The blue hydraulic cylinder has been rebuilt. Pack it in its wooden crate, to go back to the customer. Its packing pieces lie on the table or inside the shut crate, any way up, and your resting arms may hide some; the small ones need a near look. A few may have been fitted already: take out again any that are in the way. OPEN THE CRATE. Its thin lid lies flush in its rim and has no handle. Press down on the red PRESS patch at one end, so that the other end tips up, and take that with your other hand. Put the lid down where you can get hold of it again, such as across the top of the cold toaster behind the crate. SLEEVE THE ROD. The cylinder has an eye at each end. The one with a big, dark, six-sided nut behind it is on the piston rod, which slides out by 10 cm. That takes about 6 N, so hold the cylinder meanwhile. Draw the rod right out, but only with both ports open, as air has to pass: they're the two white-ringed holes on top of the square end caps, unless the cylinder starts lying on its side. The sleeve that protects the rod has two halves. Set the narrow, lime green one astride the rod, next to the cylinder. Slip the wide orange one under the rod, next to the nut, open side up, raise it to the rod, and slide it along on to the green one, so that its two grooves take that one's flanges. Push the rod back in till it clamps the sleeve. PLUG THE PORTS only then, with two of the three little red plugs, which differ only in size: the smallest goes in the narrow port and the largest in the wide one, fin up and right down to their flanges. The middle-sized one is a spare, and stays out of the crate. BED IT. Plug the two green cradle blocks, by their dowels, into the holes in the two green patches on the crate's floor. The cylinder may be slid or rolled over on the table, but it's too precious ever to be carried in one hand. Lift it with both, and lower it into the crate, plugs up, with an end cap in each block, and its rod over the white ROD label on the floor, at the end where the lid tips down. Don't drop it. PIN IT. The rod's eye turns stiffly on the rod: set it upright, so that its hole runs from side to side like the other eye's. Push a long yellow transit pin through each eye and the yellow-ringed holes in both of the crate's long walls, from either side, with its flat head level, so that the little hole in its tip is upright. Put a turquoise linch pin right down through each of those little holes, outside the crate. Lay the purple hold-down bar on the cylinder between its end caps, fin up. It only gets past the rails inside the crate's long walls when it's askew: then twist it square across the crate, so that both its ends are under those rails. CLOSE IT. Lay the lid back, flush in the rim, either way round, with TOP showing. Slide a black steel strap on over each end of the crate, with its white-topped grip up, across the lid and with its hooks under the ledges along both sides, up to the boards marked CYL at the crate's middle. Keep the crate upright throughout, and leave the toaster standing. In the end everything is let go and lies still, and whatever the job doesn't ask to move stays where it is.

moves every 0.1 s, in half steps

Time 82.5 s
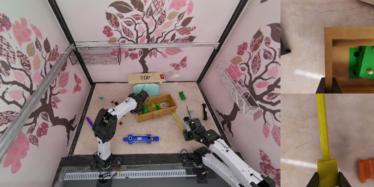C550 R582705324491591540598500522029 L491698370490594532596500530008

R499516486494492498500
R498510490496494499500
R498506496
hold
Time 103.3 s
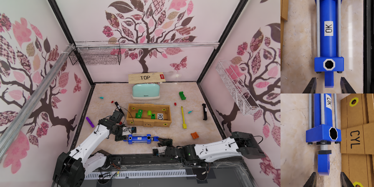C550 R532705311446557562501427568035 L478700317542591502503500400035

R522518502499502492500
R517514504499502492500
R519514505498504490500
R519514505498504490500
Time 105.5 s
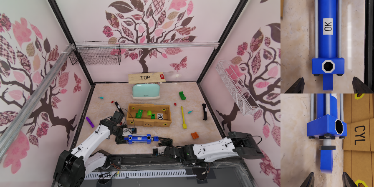C550 R534709313450559564498425567042 L479704316541591499504498400071

R480514512510496503500 L519526505
R480508512508496506500 L518516510505498497500
R480506515505496507500 L518512510507498498500
R484512516 L516514506
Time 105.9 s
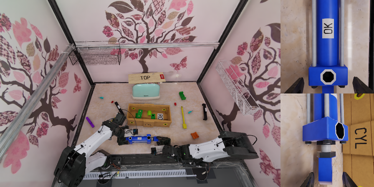C550 R531711316450556566499423564042 L481708316541591500504498400071

R485514511 L515514504
R486512504500494503500 L512510507
R486512501499494502500 L510510506
R486514501499492502500 L512510505
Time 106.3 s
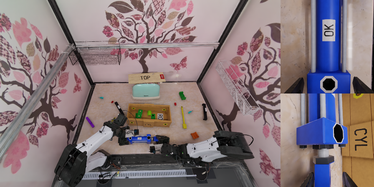C550 R530712318450555567500423563042 L482710316541591501505498400071

R486516504498492499500 L512512502
R487514500498492499500 L512508502
R488510495499492502500 L509502502
R491506492499492502500 L507500504
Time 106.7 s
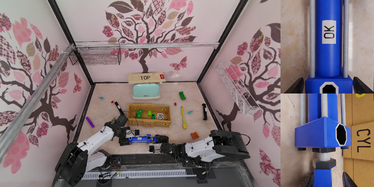C550 R529713319450555567500423563042 L482711316541591501505499400071

R492504494499494502500 L506498502
R495508493498494499500 L504498501
R496508492498494499500
R498508493498494499500
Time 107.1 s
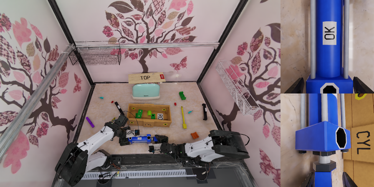C550 R528713319448554566500423563042 L483711316541591501505499400072

R500506494
R501504496
R501504498
hold
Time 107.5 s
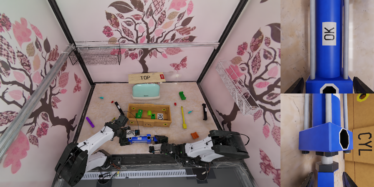C550 R528714319447555565499423564042 L483711316541591501505499400072

hold
hold
hold
hold
R500500500500500500466 L502500501501502498471
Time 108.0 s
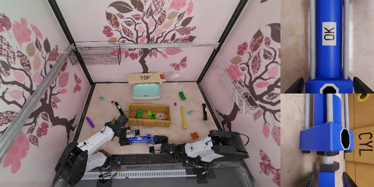C550 R528714318447555565498423564034 L483711316541591501505499400065

R500500500500500500466 L502500501501502498471
R500500500500500500482 L502500501501502498484
R502498501500502500491 L502500501501502498489
R502498501500502500491 L502500501500502500489
